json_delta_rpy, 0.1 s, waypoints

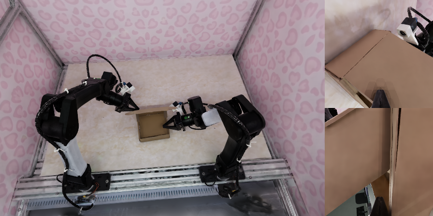R 233 -64 58, -7 95 -31, 1 -31 -95, 0. L 312 72 110, -19 -81 -56, -12 -55 83, 0. Camera -128 -24 857, 50 -3 -86, -7 -100 0

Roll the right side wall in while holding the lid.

{"right": {"position": {"x": 5.3, "y": -9.9, "z": 8.0}, "rotation": {"roll": -1.9, "pitch": -0.6, "yaw": -2.5}}, "left": {"position": {"x": -8.9, "y": 4.1, "z": 22.5}, "rotation": {"roll": -1.7, "pitch": 0.3, "yaw": -0.7}}}
